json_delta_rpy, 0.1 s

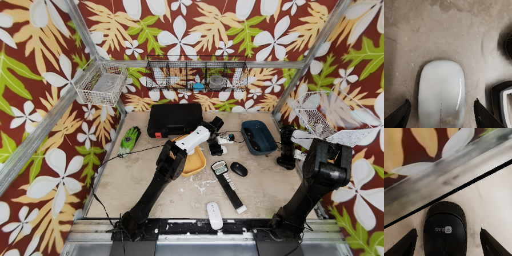R 314 -490 40, -17 -44 -88, -89 45 -6, 80. L 406 -100 31, 3 -42 -91, -100 -10 1, 77. Camera -46 63 795, 63 0 -78, 0 -100 0

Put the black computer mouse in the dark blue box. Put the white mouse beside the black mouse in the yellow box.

{"right": {"position": {"x": -0.2, "y": 0.2, "z": -1.2}, "rotation": {"roll": 0.3, "pitch": 0.1, "yaw": 0.0}, "grip": 0.85}, "left": {"position": {"x": 0.1, "y": 0.2, "z": -0.4}, "grip": 0.81}}
